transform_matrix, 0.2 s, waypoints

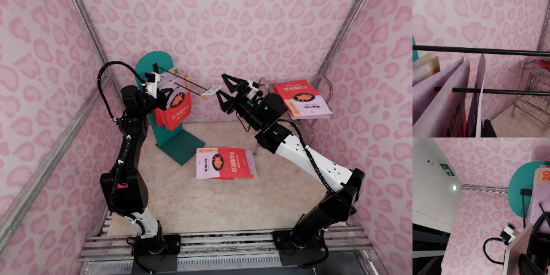R 379 24 544, 68 64 35, 25 24 -94, 69. L 503 231 444, 76 -65 3, -65 -76 5, 4. Camera -145 95 870, 66 -2 -75, -3 -100 0
right matrix: 0.686 0.253 0.682 0.379 -0.728 0.237 0.644 0.024 0.001 -0.938 0.347 0.544; gripper: 0.069
left matrix: 0.008 -0.653 0.757 0.503 0.061 -0.755 -0.652 0.231 0.998 0.052 0.034 0.444; gripper: 0.004

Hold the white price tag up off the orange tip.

right matrix: 0.686 0.253 0.682 0.379 -0.727 0.238 0.644 0.024 0.001 -0.938 0.347 0.544; gripper: 0.068
left matrix: 0.041 -0.657 0.753 0.509 0.070 -0.750 -0.658 0.238 0.997 0.080 0.015 0.444; gripper: 0.018
